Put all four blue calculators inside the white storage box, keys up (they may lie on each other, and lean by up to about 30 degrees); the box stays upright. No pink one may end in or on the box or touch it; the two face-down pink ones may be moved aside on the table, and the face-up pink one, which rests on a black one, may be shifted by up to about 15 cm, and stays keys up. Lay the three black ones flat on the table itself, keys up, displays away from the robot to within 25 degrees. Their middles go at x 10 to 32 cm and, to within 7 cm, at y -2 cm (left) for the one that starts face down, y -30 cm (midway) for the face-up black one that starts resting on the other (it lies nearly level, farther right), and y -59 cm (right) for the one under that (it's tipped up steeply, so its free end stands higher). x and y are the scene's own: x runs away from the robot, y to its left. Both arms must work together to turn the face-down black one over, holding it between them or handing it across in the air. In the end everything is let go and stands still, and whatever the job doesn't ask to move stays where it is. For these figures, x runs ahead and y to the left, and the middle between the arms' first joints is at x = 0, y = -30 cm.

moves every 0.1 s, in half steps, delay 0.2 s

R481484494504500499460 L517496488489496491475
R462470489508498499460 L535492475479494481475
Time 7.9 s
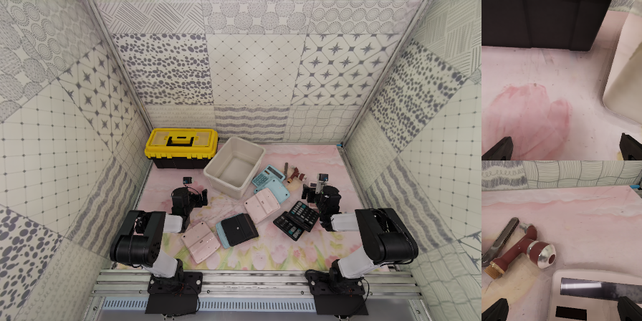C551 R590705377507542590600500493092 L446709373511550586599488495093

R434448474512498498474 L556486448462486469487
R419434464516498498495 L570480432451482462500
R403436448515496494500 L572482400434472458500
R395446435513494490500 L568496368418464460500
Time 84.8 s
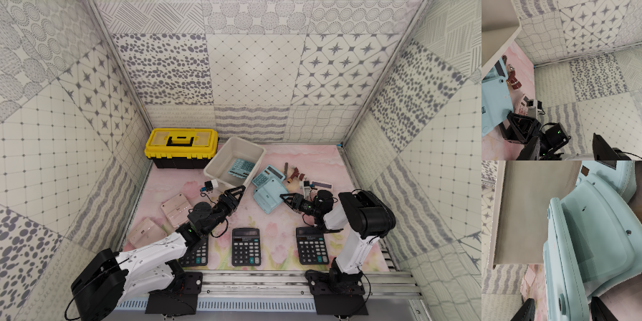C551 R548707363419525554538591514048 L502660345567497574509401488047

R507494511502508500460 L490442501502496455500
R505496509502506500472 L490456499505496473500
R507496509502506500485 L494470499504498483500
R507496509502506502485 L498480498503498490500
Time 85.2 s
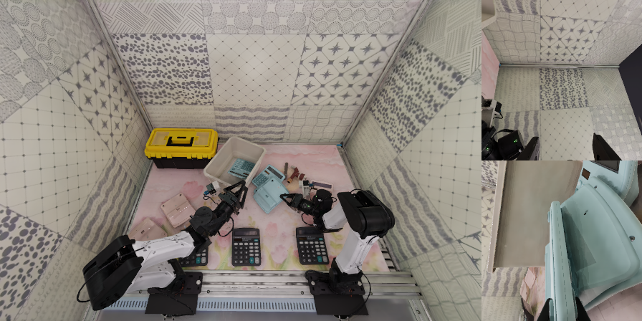C551 R548707364420525555538591514016 L503653346561481577480402492047

R505498507502506502485 L498484498503500492500
R505472507 L500488498
R504450503 L502494500
R515420492499500504490
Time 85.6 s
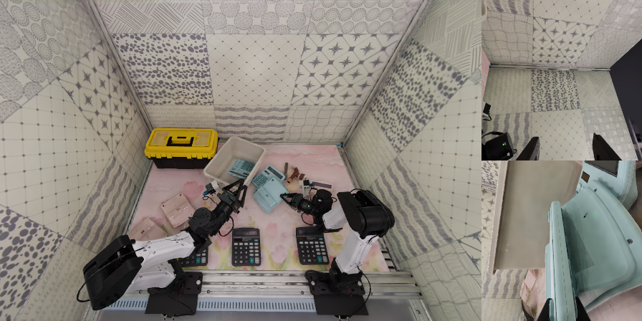C551 R548707364421525556538592513017 L502650346559477577475404491047

R525400479495498511490
R544398464481492527490
R556406452469488540490
R538416455461480543490
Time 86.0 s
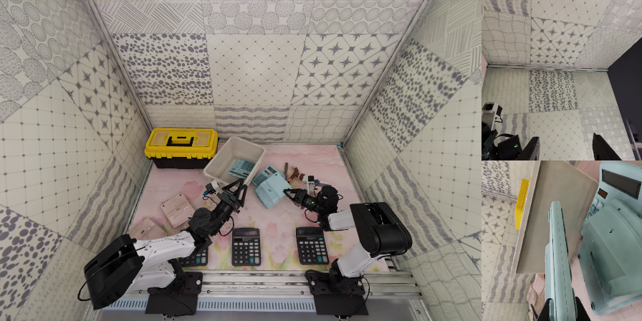C551 R551694364422522559536592514017 L502650346559476577474404490047

R515416458463474543490
R490412467469470538490
R482412472474470534490
R475418481473472528490
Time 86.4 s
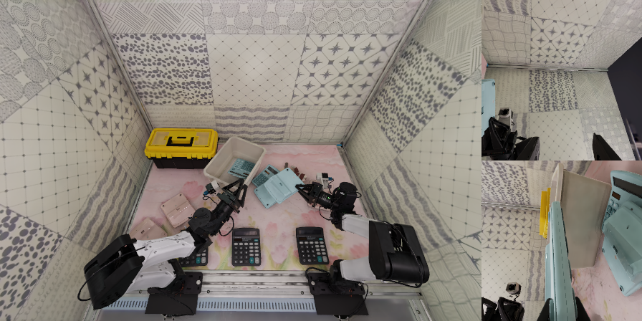C551 R560681362418514556518598501017 L502650346559476577474404490047

R468420490475474523490
R458428499475476521490
R446436505472476518490
R441450512470478516490
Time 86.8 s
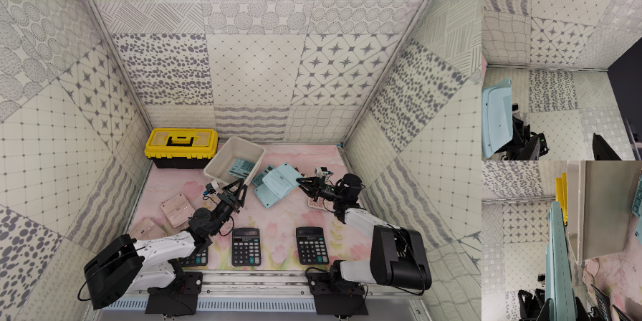C551 R557670362412509547505599492017 L502650346559476577474404490047

R440462520470482514490
R441472524469486512490
R441474528469488510490
R434470533471490510490
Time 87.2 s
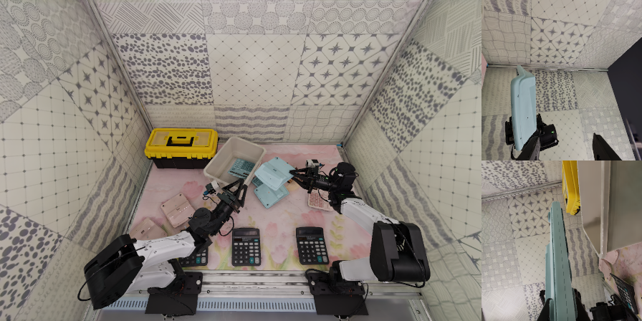C551 R548662365408507538499598480017 L502650346559476577474404490047

R426466536471490508490
R423472530473490508490
R426476524474492505490
R455486512482496504490
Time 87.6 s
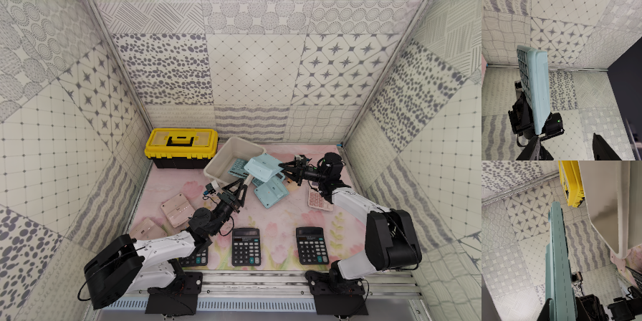C551 R536658371405507531497594467017 L502650346559476577474404490047

R480492505488498502490
R496494501
R500492500
R500488498
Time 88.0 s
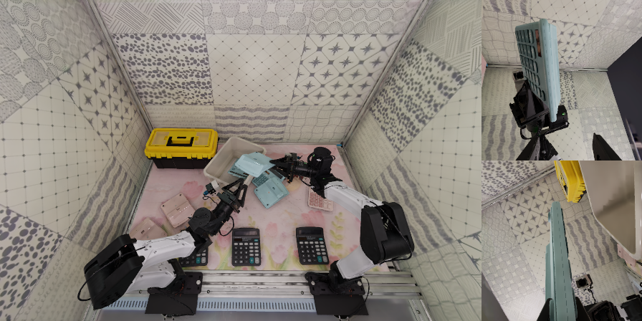C551 R529657373405509528496591459017 L502650346559476577474404490047

R498488498
R498488498
R499492496
R499496496
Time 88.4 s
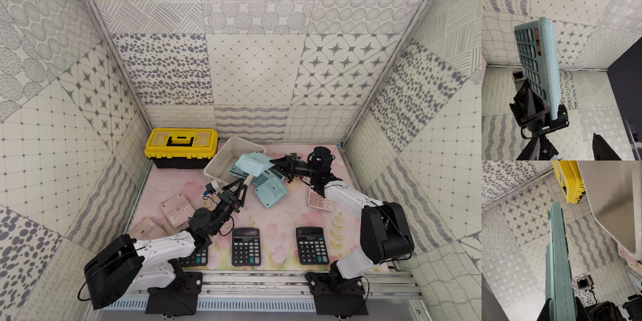C551 R529656374405509529496591458017 L502650346559476577474404490047

R499498496
R499498496
R500496498
hold
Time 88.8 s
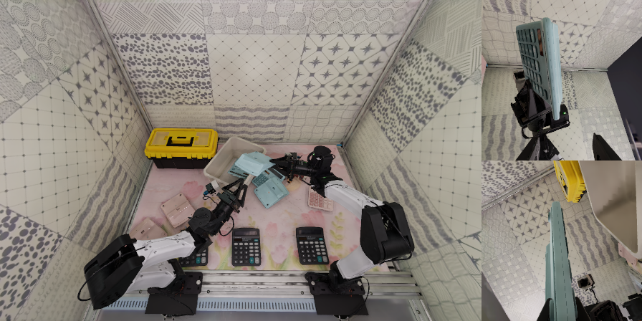C551 R529656374404509528496591458017 L502650346559476577474404490047

hold
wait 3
L515498520498502496500
L529498539495504493500
L539492551495504491500
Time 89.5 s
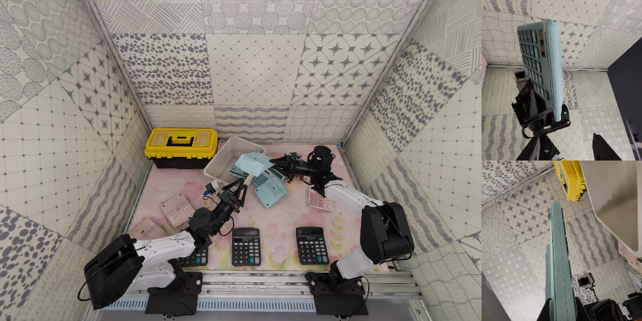C551 R529656373404509527496591458017 L503650346559476577474404490047

L535482552496502488500
L524472545500502488500
L517468538502500488500
L510476529501500490500
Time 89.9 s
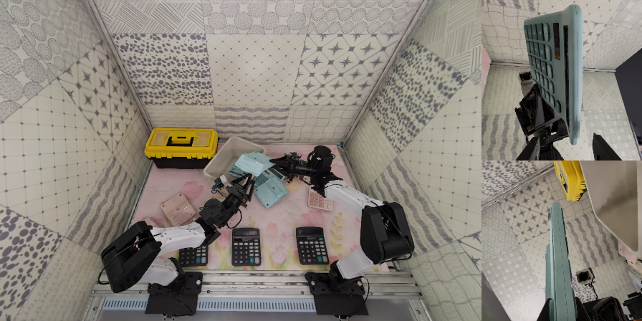C551 R529656373404509527496591458017 L511651353561480577475403494047

L505482522501500492500
L498488514501500492486
L493494511499498494486
L493496507499498494492
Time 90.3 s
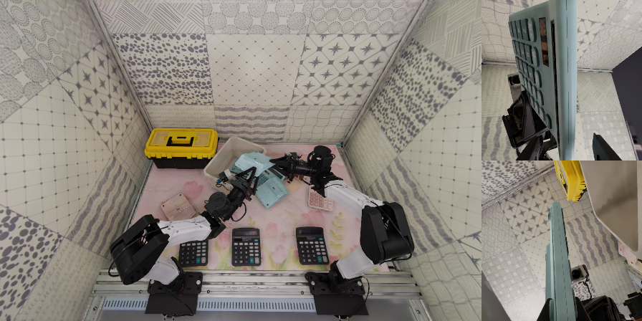C551 R529656373404509527496591458017 L514648357561477576472404494044

L491492505499498494500
L491492505499498494500
L491492505499498494500
L491492505501498494500
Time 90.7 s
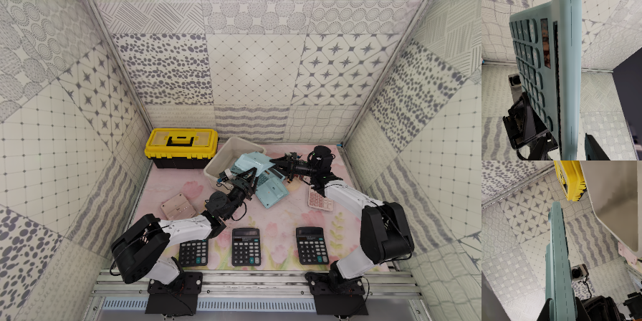C551 R529656373404509527496591458017 L514648358561478576472404494033

L493492505
L496494502
hold
hold
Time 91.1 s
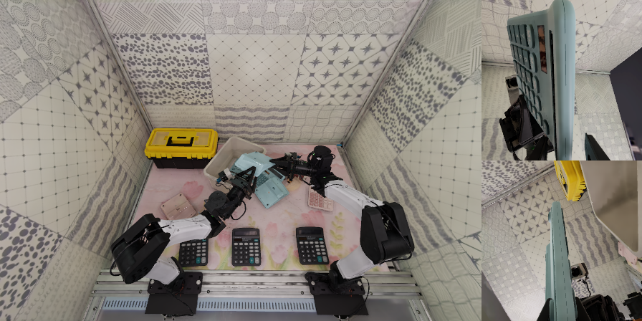C551 R529656373404509527496591458017 L513648358560476576470405494033

hold
L500502500500500500467
L500502500498500500467
L498494498500500500486
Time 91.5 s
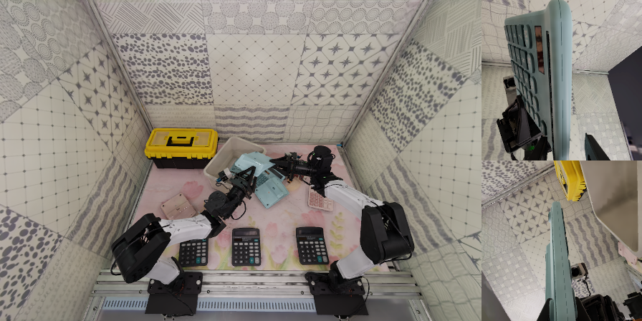C551 R529655373404509527496591458017 L513648358560476576470405494023

R500504500 L496494499502498498487
R500504500 L496494499500498498487
R500504498 L496494499
R502504500 L498494498
R502504500500500500528 L498494498
R502504500500500500528 L498494498
R500504498500500500523 L498494498
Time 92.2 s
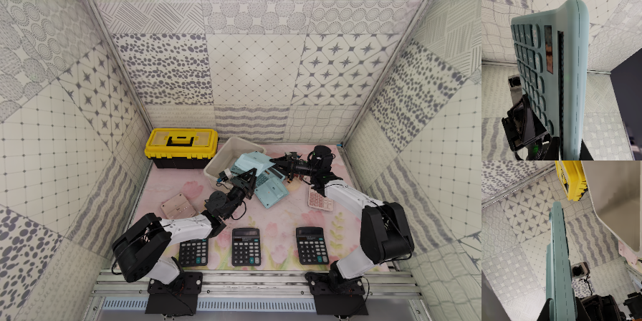C551 R529655373404508527496591459018 L514648359560477576470405494014

R500504498 L499492496
R500506498 L499492496
R500506498 L500492498
R500506498 L500496498
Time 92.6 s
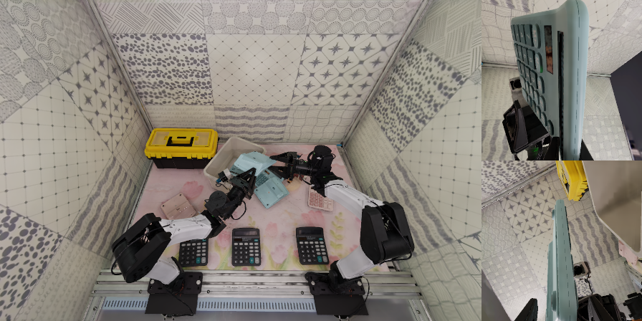C551 R529655373404508527496591459043 L513648359559477578470405495014

R523506491
R545504486
R572508477
R587512471502500498500
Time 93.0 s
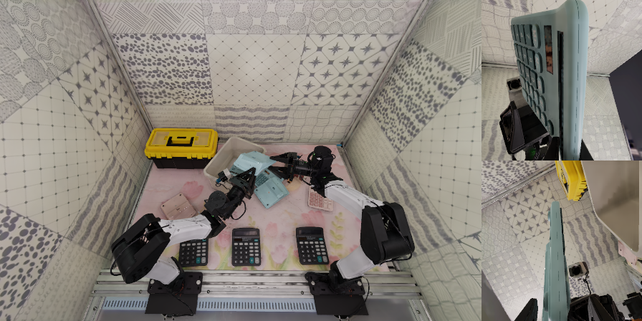C551 R530656373404508528496591459043 L513648359559477577470405494014

R575564468510506487500 L501498510508496515490
R554612469521512477500 L503498522512492531490
R540650469532518464523 L505498536519486550490
R541660476544524454523 L500498546522482564490
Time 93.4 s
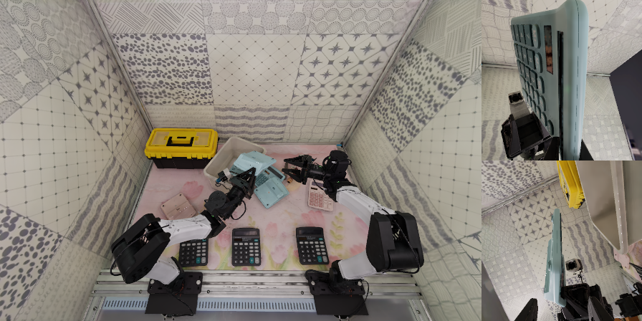C551 R544659370406509534496593464043 L513648359559477578472404493014

R548646482557526444512 L498504547523482572490
R555634487562526437500 L498514545522484576490
R547620492556522436500 L497522541520486578490
R542610495548516437500 L497524541518488578490
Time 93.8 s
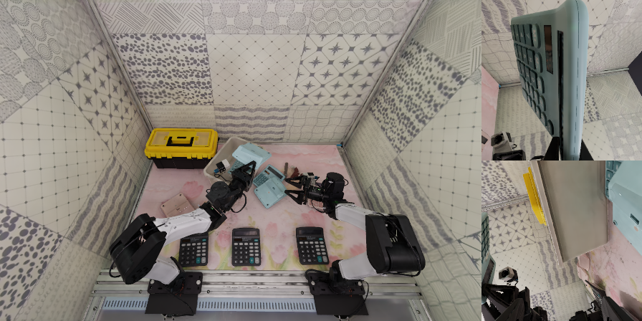C551 R550686363414523545513596475066 L513645366557484580498402482014

R523594507534510449500 L495526539518490578490
R506586513519504459500 L493526537516492579490
R498554514511502474500 L490530536517494581490
R497528508508500485500 L490534534515498581490
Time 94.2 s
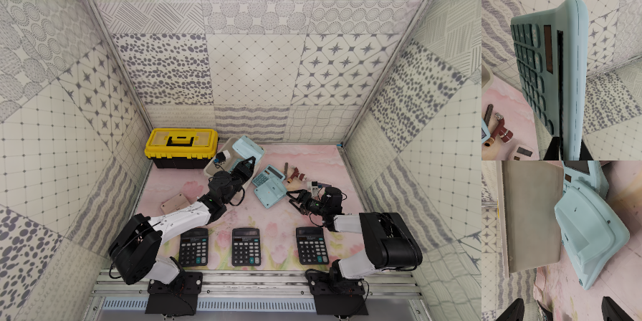C551 R555703360425536556538592492066 L512646371556496583533409473014

R501510508507502493500 L488540532513500581490
R501510504 L488544530511502581490
R498512500 L486552530509506588490
R498516496 L484558530508508592490
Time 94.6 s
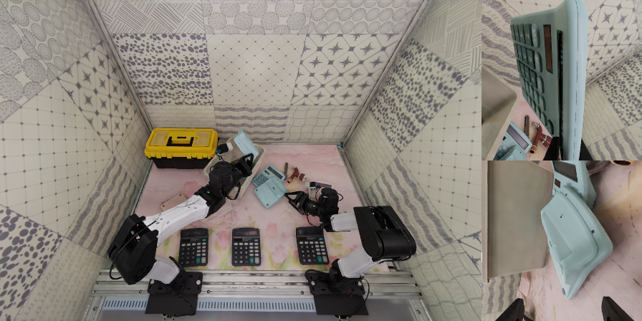C551 R555706362429538559545589496066 L509647376553507584562428467014

R497514494 L476570533508514606490
R498510496 L472582532507520616490
R498504498 L463586527508530624490
L458588522507538628490
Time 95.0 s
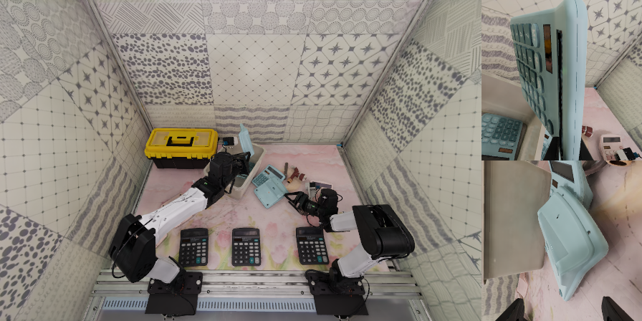C551 R555708362429539559546589496066 L506649380550523584584462461014

L453584514505546628490
L453578510504552626490
L448566507504562625490
L444556503506568620490
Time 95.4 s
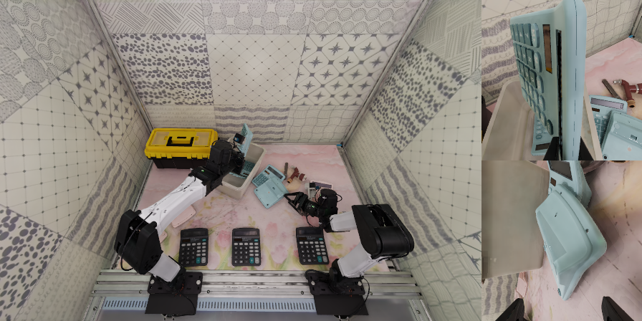C551 R555708361429540558546589495066 L500655385543545579583514447014

L444544507506572612490
L446536507508574606490
L456548518504574596490
L461564525501574589490
